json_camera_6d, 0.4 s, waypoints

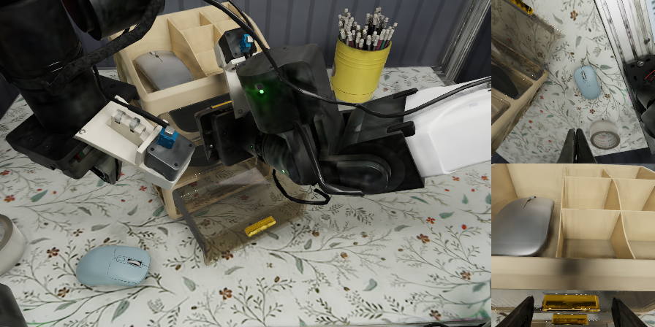R -26 -71 488, -47 -35 81, 87 -36 34, 72. L -148 9 375, 4 64 77, -43 71 -56, 0. Camera 497, 1 -71 -70
{"right": {"position": [-0.026, -0.071, 0.488], "rotation": [-0.174, -0.866, -0.469, 0.866, -0.361, 0.345], "gripper": 0.072}, "left": {"position": [-0.148, 0.009, 0.375], "rotation": [0.900, 0.312, -0.305, -0.434, 0.706, -0.559], "gripper": 0.000}}

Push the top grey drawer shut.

{"right": {"position": [-0.010, -0.050, 0.475], "rotation": [-0.130, -0.867, -0.480, 0.876, -0.327, 0.353], "gripper": 0.072}, "left": {"position": [-0.148, 0.009, 0.375], "rotation": [0.900, 0.312, -0.305, -0.434, 0.707, -0.559], "gripper": 0.000}}
